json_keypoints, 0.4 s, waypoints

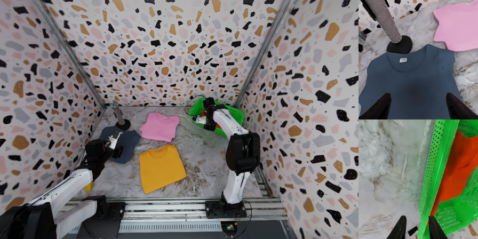R 439 -282 135, 30 -21 -93, 86 -35 36, 27. L 328 303 114, 84 -5 -54, -23 -93 -28, 75. Camera -56 -59 798, 64 -2 -77, -1 -100 1
{"right": {"points": [402.0, -257.0, 246.4, 418.2, -273.4, 126.4, 458.9, -290.1, 143.4]}, "left": {"points": [227.0, 308.4, 178.5, 317.0, 258.6, 100.7, 338.7, 346.8, 126.8]}}

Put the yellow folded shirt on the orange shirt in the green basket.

{"right": {"points": [358.9, -222.4, 271.5, 388.4, -234.8, 153.2, 431.3, -248.3, 176.0]}, "left": {"points": [229.1, 324.4, 191.4, 306.6, 272.6, 103.3, 342.1, 349.1, 136.0]}}
